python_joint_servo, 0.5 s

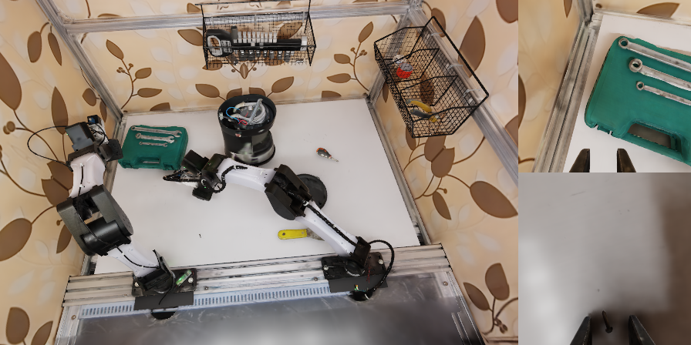R joints 56 148 129 -48 -6 -16, 307 197 14, 11 38 -92, 96 -29 0, 27. L joints 25 95 73 -25 11 11, 424 474 173, 69 13 -71, 18 -98 -1, 19. Camera -190 -1 956, 52 -2 -86, -8 -100 -2
right.servo_j([0.971, 2.587, 2.243, -0.836, -0.112, -0.275])
right.gripper.move(0.027)
left.servo_j([0.431, 1.651, 1.269, -0.435, 0.191, 0.190])
left.gripper.move(0.019)

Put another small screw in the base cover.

right.servo_j([0.971, 2.587, 2.243, -0.835, -0.111, -0.274])
right.gripper.move(0.000)
